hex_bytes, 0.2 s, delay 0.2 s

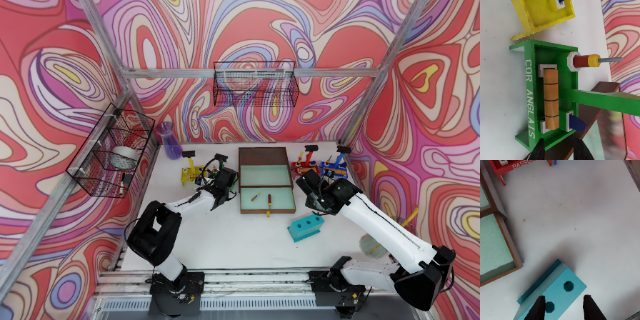R 302 685 358, 31 85 43, 90 -12 -42, 31. L -93 779 517, -9 65 75, 26 -71 65, 21. Camera 885, -1 77 64, 100 1 0

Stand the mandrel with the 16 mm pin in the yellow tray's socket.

81C6B588A859741786ABC800800800800800800C58
